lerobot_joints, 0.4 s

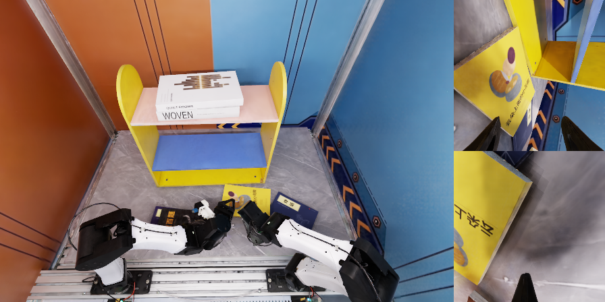R joints 46 64 28 -34 8 112, 176 -160 32, 36 15 -92, -86 -34 -39, 0. L joints -72 101 47 23 -38 -111, 232 -80 99, 80 -44 -42, 36 -21 91, 65. Camera -128 -65 873, 64 0 -77, -1 -100 0
{"right_j1.pos": 45.6, "right_j2.pos": 64.3, "right_j3.pos": 28.4, "right_j4.pos": -33.7, "right_j5.pos": 8.1, "right_j6.pos": 112.2, "right_grip.pos": 0, "left_j1.pos": -72.2, "left_j2.pos": 101.1, "left_j3.pos": 46.6, "left_j4.pos": 22.8, "left_j5.pos": -37.9, "left_j6.pos": -111.1, "left_grip.pos": 69}

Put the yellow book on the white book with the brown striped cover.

{"right_j1.pos": 45.5, "right_j2.pos": 66.1, "right_j3.pos": 27.9, "right_j4.pos": -33.7, "right_j5.pos": 7.6, "right_j6.pos": 113.0, "right_grip.pos": 1, "left_j1.pos": -72.2, "left_j2.pos": 101.8, "left_j3.pos": 47.5, "left_j4.pos": 20.9, "left_j5.pos": -37.6, "left_j6.pos": -111.9, "left_grip.pos": 70}
